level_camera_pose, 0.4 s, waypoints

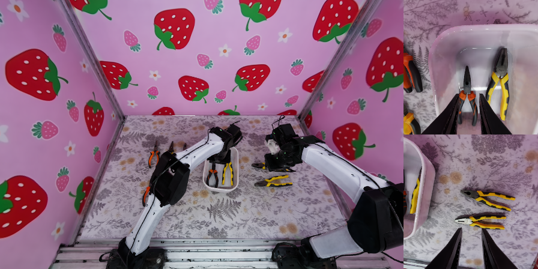R 300 676 379, -5 96 26, 99 0 17, 37. L 67 729 435, -5 98 21, 99 8 -13, 33. Camera 797, 0 77 64, 100 1 0
R575669345495596526599500517037 L517682359495598521599508487033

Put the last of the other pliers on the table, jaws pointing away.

L515682358492598520599511489032
